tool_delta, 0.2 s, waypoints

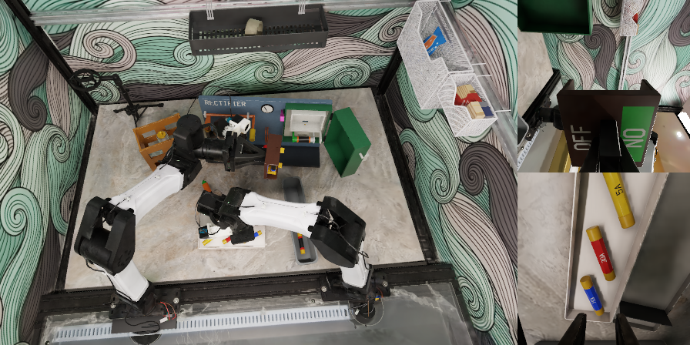R -59 919 277, 2 100 8, -21 -7 97, 24. L -5 698 406, 99 2 -14, 2 -100 4, 13. Camera 992, -1 89 46, 100 1 0

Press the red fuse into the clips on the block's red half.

R521497501505502479501 L500500500500500500487
